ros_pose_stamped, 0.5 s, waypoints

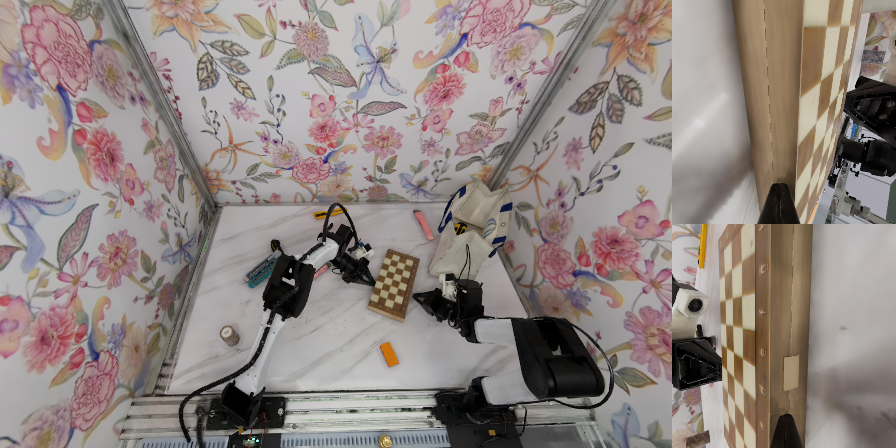R 309 -203 32, 61 58 -53, -22 -53 -82, 0. L 363 -60 27, -37 -77 -51, -21 -47 86, 0. Camera -89 79 899, 63 -2 -77, -2 -100 1
right_pose: {position: {x: 0.3087, y: -0.2027, z: 0.0317}, orientation: {x: -0.839, y: 0.250, z: -0.241, w: 0.418}}
right_gripper: {position: 0.0000}
left_pose: {position: {x: 0.3634, y: -0.0600, z: 0.0275}, orientation: {x: 0.849, y: -0.187, z: -0.113, w: 0.480}}
left_gripper: {position: 0.0000}

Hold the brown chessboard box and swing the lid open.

right_pose: {position: {x: 0.3059, y: -0.1971, z: 0.0223}, orientation: {x: -0.844, y: 0.264, z: -0.230, w: 0.407}}
right_gripper: {position: 0.0004}
left_pose: {position: {x: 0.3648, y: -0.0624, z: 0.0149}, orientation: {x: 0.856, y: -0.178, z: -0.112, w: 0.472}}
